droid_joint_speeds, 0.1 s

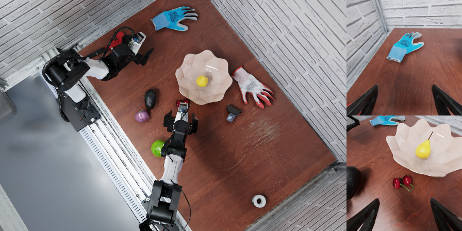R joints 41 101 45 18 -4 -3, 333 -4 72, 55 56 -62, 71 -70 1, 89. L joints 5 93 22 44 -9 0, 382 358 78, 87 23 -44, 22 -97 -8, 90. Camera 166 -170 1443, 10 13 -99, 81 -59 0

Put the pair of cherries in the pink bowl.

[-0.02, 0.00, 0.00, 0.01, -0.02, -0.01, 0.00, 0.00, 0.00, 0.00, 0.00, 0.00, 0.00, 0.00]
